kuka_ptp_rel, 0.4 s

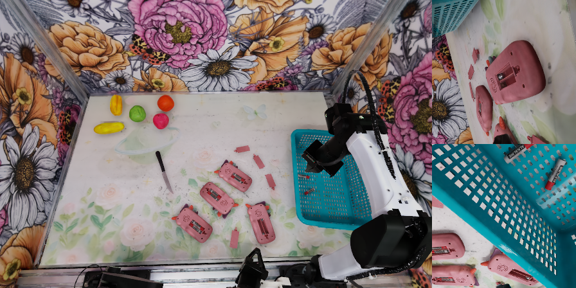R joints -4 98 90 -85 -10 44, 298 -299 171, -2 18 -98, -76 -65 -10, 0. L joints -99 113 67 -18 -56 33, 71 -127 76, 77 -38 -51, -45 25 -86, 0. Camera 31 6 843, 48 -2 -88, -3 -100 1

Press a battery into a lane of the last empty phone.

R: PTP_REL {A1 -6.79, A2 2.60, A3 -3.93, A4 7.51, A5 -1.92, A6 9.64}
L: PTP_REL {A1 -0.10, A2 -0.28, A3 -0.33, A4 0.31, A5 -0.23, A6 0.13}
